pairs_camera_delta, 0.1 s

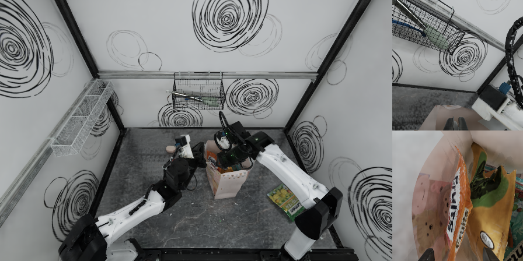R 117 142 757, -36 44 82, 87 -17 47, 44. L 21 60 705, 42 -68 60, 79 -6 -61, 5. Camera 892, 1 -67 -74

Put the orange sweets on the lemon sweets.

R: position x=-8 y=+9 z=+16 rotation rx=+0.6 ry=-1.2 rz=-0.6 grip=-1 | L: rotation rx=+0.0 ry=+0.1 rz=+0.0 grip=-5
